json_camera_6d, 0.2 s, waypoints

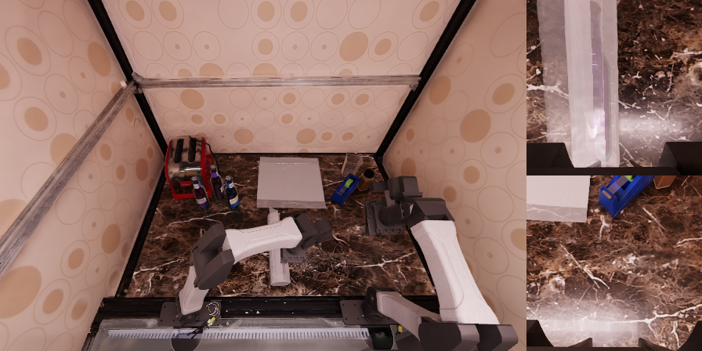R 366 187 726, -1 27 96, 100 -2 2, 50. L 91 305 776, -9 45 89, 100 3 8, 30. Camera 876, 0 -64 -77
{"right": {"position": [0.366, 0.187, 0.726], "rotation": [-0.026, -0.962, 0.272, 1.000, -0.022, 0.017], "gripper": 0.050}, "left": {"position": [0.091, 0.305, 0.776], "rotation": [-0.007, -0.892, 0.452, 0.996, 0.033, 0.081], "gripper": 0.030}}

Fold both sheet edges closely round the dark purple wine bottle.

{"right": {"position": [0.366, 0.187, 0.726], "rotation": [-0.026, -0.962, 0.271, 1.000, -0.022, 0.017], "gripper": 0.050}, "left": {"position": [0.119, 0.307, 0.780], "rotation": [-0.018, -0.903, 0.429, 0.997, 0.017, 0.076], "gripper": 0.023}}
